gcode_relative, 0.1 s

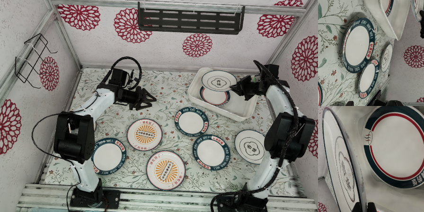R 511 -303 155, 54 50 -67, -52 -43 -74, 4. L 389 95 171, 14 -86 -49, 10 -48 87, 38. Camera -117 49 900, 56 1 -83, 5 -100 2

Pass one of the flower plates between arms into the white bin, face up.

T1 G91 G1 X1.5 Y1.4 Z-12.3 A-1.6 B2.0 C0.1 S0.0
T2 G91 G1 X0.2 Y0.3 Z0.0 A0.0 B0.0 C0.0 S38.5
